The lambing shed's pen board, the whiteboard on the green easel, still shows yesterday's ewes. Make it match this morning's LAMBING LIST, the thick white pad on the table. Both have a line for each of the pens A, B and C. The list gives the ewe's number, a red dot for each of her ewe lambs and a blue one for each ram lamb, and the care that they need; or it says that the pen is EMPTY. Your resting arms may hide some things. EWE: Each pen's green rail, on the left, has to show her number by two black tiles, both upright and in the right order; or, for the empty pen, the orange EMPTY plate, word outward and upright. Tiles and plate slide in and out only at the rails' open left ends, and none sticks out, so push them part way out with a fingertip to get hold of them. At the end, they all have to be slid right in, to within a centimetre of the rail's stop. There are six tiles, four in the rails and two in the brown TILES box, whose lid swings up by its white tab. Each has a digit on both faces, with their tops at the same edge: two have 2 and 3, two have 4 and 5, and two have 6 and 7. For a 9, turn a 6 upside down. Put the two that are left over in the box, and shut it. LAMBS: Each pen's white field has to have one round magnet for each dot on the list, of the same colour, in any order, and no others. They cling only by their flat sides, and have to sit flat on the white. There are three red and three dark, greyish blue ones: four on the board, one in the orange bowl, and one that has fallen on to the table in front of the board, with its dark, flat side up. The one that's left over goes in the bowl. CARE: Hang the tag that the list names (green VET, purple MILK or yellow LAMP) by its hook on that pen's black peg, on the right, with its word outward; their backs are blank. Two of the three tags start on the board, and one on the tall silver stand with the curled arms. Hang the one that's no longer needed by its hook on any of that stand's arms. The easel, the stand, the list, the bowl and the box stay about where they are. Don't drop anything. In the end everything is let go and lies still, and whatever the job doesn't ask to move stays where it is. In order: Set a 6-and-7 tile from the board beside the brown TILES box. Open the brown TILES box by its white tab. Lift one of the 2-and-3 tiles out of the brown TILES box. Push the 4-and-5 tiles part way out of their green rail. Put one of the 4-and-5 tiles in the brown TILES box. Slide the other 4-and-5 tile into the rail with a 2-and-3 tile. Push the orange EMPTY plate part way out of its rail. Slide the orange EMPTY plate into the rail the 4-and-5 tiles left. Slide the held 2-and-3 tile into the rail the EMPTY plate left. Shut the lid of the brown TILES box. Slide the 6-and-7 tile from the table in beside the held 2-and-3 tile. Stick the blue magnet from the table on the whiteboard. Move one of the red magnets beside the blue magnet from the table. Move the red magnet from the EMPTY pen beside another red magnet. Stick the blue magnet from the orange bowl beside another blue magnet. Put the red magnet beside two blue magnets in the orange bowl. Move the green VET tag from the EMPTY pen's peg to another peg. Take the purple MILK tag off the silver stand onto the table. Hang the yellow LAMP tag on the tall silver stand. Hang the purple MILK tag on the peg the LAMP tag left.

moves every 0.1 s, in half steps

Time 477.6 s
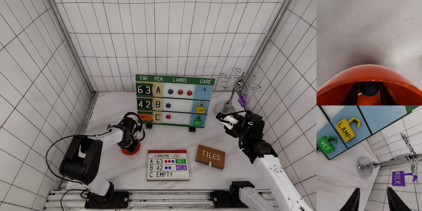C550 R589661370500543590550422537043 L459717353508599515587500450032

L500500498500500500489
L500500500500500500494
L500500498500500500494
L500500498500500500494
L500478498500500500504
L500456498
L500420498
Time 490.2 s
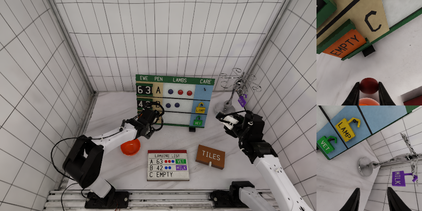C550 R589661370501543590550422537043 L478694373502586551581529449027

L373516356393486501500
L392528361403486499500
L412544371413488500500
L447558394434496501500
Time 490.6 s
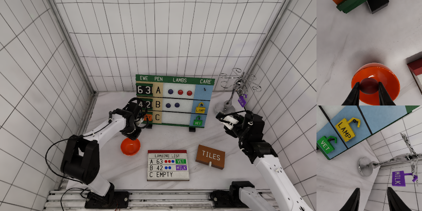C550 R589661370501543590550422537043 L461698361499599515587508451027

L477556420456502500500
L494534442474504500500
L496520454482504500500
L497508466486502500500
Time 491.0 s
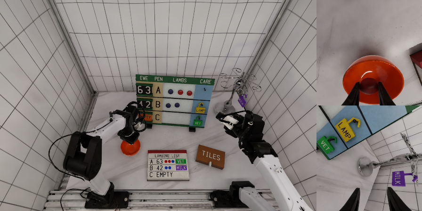C550 R589661370501543590550422537043 L460702357500600505587503450027

L495508466486502500500
L495506466486500502500
L495506466486500502500
L494506469488500502500
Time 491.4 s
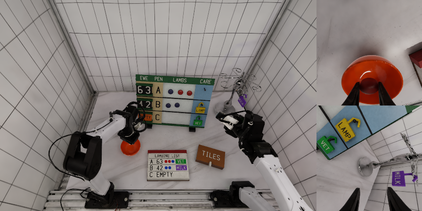C550 R589661370501543590550422537043 L460703356500600505587502450027

L494506473490500501500
L497502480492500501500
L499498492
L500496498
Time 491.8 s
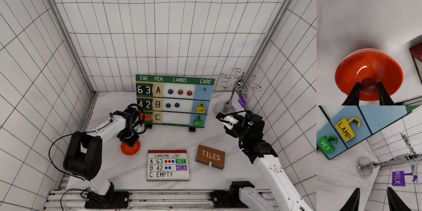C550 R589661370501543590550422537043 L459704352499600499587500450027

L500496502
L501496504
L501496506
L501496506
L501496504
L503496504
L503496506
L501496504
L501496504
L501496504
L501496504
L501496504
L501496504
L501498504
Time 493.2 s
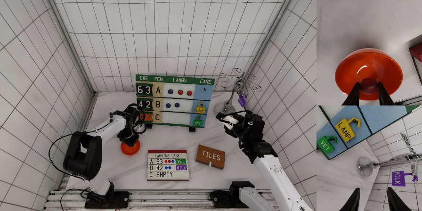C550 R589661370501543590550422537043 L459703353500600499587500450027

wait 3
L500518500
L500536502
L500556498
L499572494
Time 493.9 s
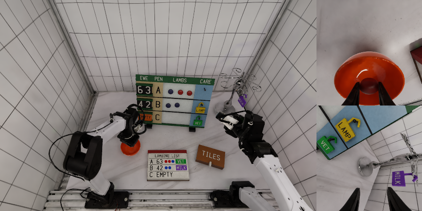C550 R589661370501543590550422537043 L460705353500600501587500450027

L497578494
L499576496
L500556498
L497538496
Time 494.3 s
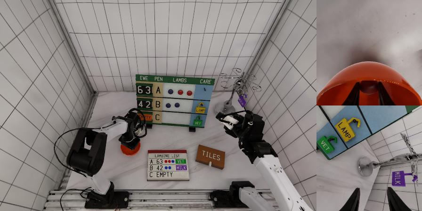C550 R589661370501543590550422537043 L460713353500600500587500450027

L497526496
L497524490
L494524487494500503500
L494524485492500503500
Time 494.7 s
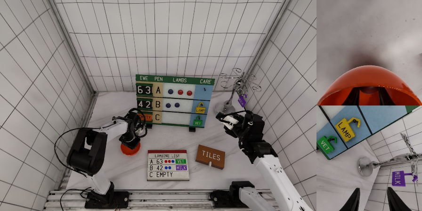C550 R589661370501543590550422537043 L460714354500600502587500450027

L494522487494500503500
L497514490
L497506496
hold
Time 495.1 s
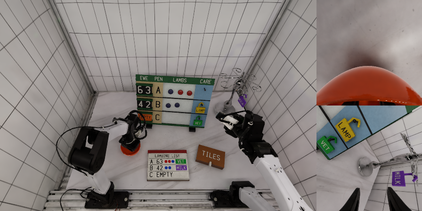C550 R589661370501543590550422537043 L459717352500600499587500450027

hold
hold
hold
hold
L500498500498500500514
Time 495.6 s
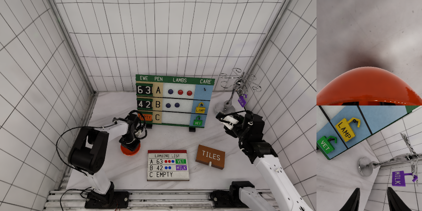C550 R589661370501543590550422537043 L459717352500600500587500450027

L500498500498500500511
L500498500500500500507
hold
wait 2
R486516504502506512505 L500472502
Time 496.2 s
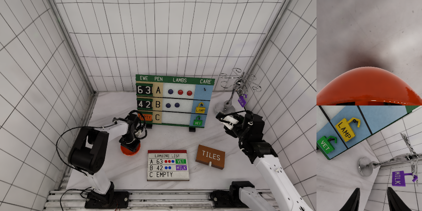C550 R589661370501543590550422537043 L459717352500600500587500450039

R473534508503512524505 L500446502
R449564513508522545510 L500410502
R438580517511532563508 L499380504506498499500
R436580519516542574513 L464370515524480495500
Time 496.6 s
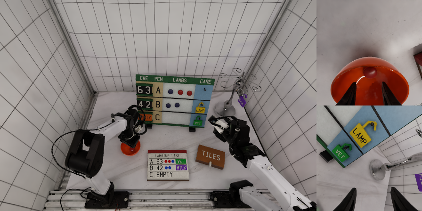C550 R578675370498546589564433536057 L460705355501600503587501450039

R440568522521548582509 L429376524537464493500
R445552524526554587512 L395392533547448489500
R444546522529556593507 L387404544553442489500
R446538522531554593505 L397422546553444487500
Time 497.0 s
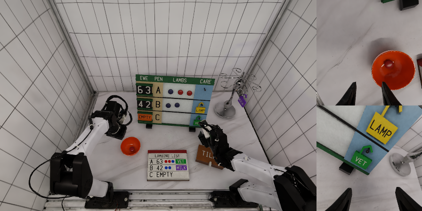C550 R568691370500545589586454523070 L446689359502597523596505472039

R448534521533552592500 L410432551550450485500
R463522537531546580500 L436444547544462486500
R473512550530540571500 L455452542539472487500
R490492558527528551500 L482468531527486490500
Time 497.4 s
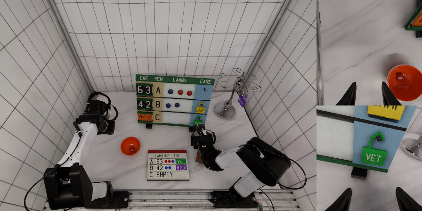C550 R559705373506541591599484501071 L432681365499590543600503498039

R493474564525520537500 L495478523519492493500
R499462549522512525500 L504484516514498496500
R500468530516508516500 L504486514512498496500
R500482514509504509500 L504486512512498496500
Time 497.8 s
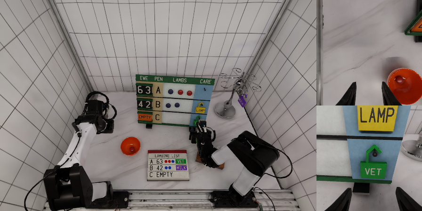C550 R559702379507533594600496494071 L431680366499589546600501499039

R499490508505502505500 L503486510512500496500
R501494508 L503488508510500499500
R501496508 L501490506508500499500
R501496506 L499494504
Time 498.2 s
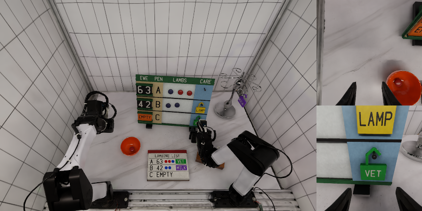C550 R559701380507532594600497493071 L432679367500587549600500500039

R499496506
hold
hold
hold
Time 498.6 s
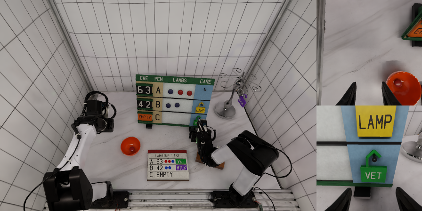C550 R559701380507532595600498493071 L432679368500587550600500500039

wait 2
R502508514500502500500
R504512530
R503516540500504500500
R502510540
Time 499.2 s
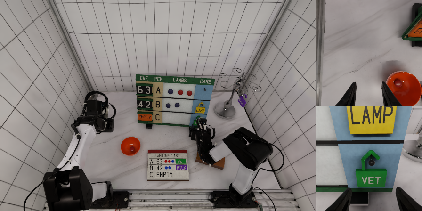C550 R560703385510532594599498490071 L431679368500587550600500500039

R497506535
R498504529
R496502517
R495500509
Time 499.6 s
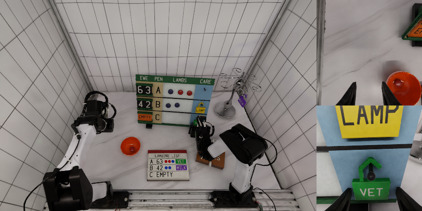C550 R561704389511532594599500489071 L431679368500587550600500500039

R494500501
R494500501
R496500501
R496500501
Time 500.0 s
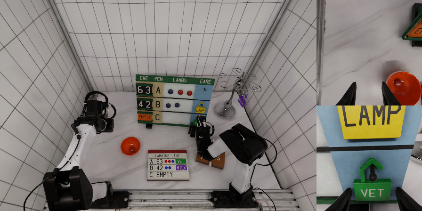C550 R560704390510532594599500490071 L431679368500587550600500500039

hold
hold
hold
hold
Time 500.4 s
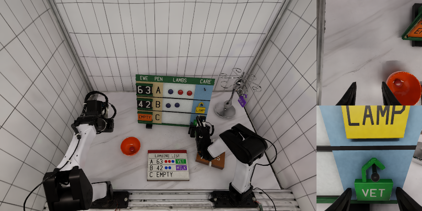C550 R560704390509532594600499491071 L431679368500587550600500500039

R500500500500502498472
R500500500500502500472
R500502500500502500484
R500502498500502500492
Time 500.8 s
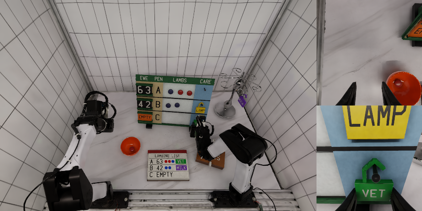C550 R560704390509532594600498491051 L431679368500587550600500500039

R500502498500502500492
R502502498500502500492
R502488502
R503476504
R498466484
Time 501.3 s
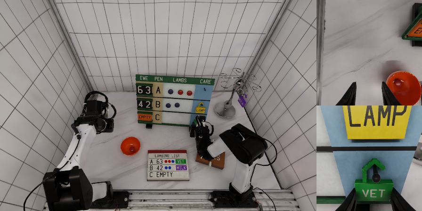C550 R560704390510532594599498490051 L431679368500587550600500500039

R493458465
R494446442
R495452420
R496424442
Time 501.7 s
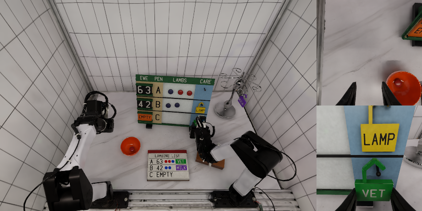C550 R557694383508530595600499492051 L431679368500587550600500500039

R492386473500506498490
R491360511498506498490
R488352532495504497490
R491370538489502493490
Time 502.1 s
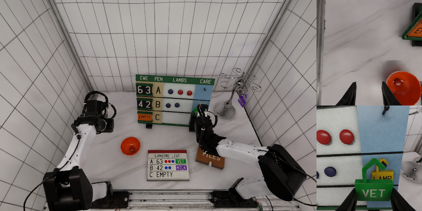C550 R553668386509524597599503490051 L431679368500587550600500500038

R495386537483500490490
R506430542483500490490
R507464550483496490490
R508520555483496490490
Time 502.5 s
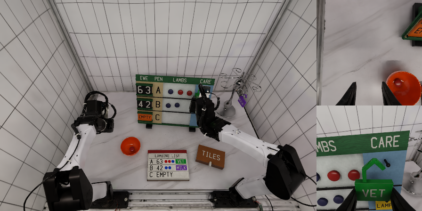C550 R553651396512525596599503487051 L431679368500587550600500500038

R506548560483494490490
R504528546489492493490
R503494536496492499490
R497472521502492502490
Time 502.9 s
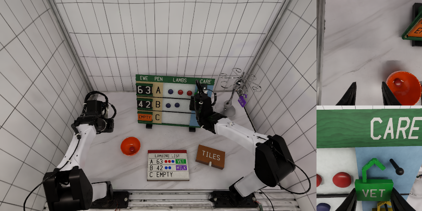C550 R555657403513532594599498487051 L431679368500587550600500500038

R495472509502492502490
R494490501500494500490
R498496498
R498496500
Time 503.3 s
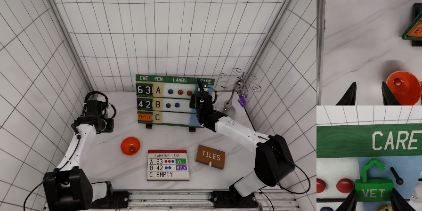C550 R554655404511531595599499488051 L431679368500587550600500500038

R498496500
R500496500
R500494500
R500492500
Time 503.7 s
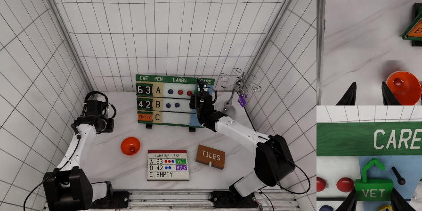C550 R554656404510532594599498490051 L431679368500587550600500500038

R500492498
R502492498
R502496498
R502494498
R502496498
R502496498
R502496498
R502496498
R502496498
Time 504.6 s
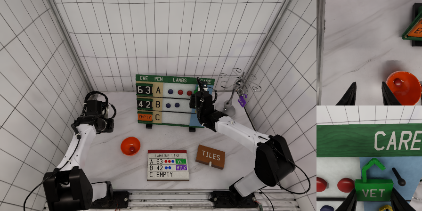C550 R554655404510531594600498490051 L431679368500587550600500500038

R502496498
hold
hold
hold
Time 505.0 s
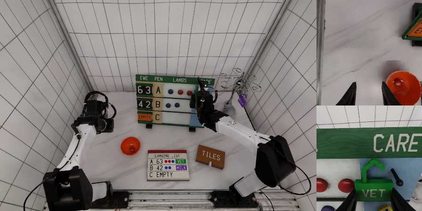C550 R554654404510531595600499490051 L431679368500587550600500500038

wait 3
R514502498
R530502496500502498490
R540502495
R540508495497502496490
R522520499
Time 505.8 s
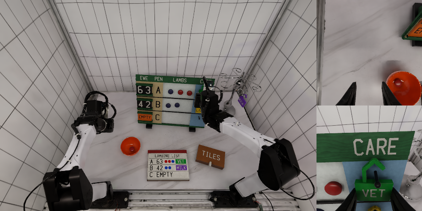C550 R560653404513530594599499487051 L431679368500587550600500500038

R508534501
R498534502
R496524503
R495512505
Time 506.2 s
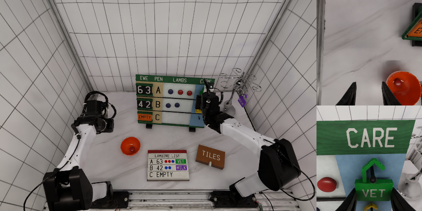C550 R562656403513532594599497487051 L431679368500587550600500500038

R497512505
R497514505
R497514505
R496514503
